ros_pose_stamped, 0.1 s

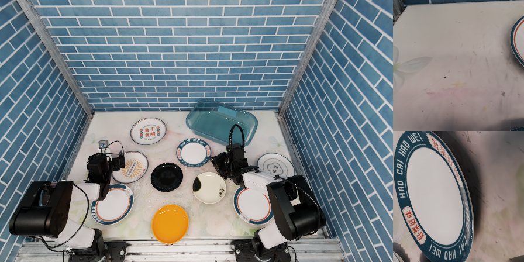R 349 -147 79, 58 46 -67, -47 -47 -74, 37. L 385 337 102, 90 21 -38, 18 -98 -13, 93. Camera -130 -62 893, 63 0 -77, -1 -100 0
right_pose: {position: {x: 0.3488, y: -0.1475, z: 0.0787}, orientation: {x: -0.837, y: 0.365, z: -0.192, w: 0.361}}
right_gripper: {position: 0.0374}
left_pose: {position: {x: 0.3854, y: 0.3373, z: 0.1015}, orientation: {x: -0.830, y: -0.038, z: -0.547, w: 0.104}}
left_gripper: {position: 0.0926}

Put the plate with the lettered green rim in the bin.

right_pose: {position: {x: 0.3559, y: -0.1398, z: 0.0912}, orientation: {x: -0.830, y: 0.357, z: -0.201, w: 0.379}}
right_gripper: {position: 0.0364}
